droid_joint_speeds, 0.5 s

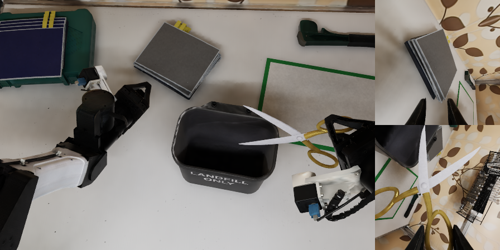R joints 14 48 63 -46 -8 -108, 258 -215 313, 79 35 -51, 36 40 84, 35. L joints -22 106 44 35 3 -63, 442 117 85, 81 -39 -44, 17 -55 82, 28. Camera 14 -22 908, 39 4 -92, 2 -100 -4

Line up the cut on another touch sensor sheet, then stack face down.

[0.00, 0.00, 0.00, 0.00, 0.00, 0.00, 1.00, 0.39, -0.17, -0.42, 0.53, 0.07, 2.05, 0.69]
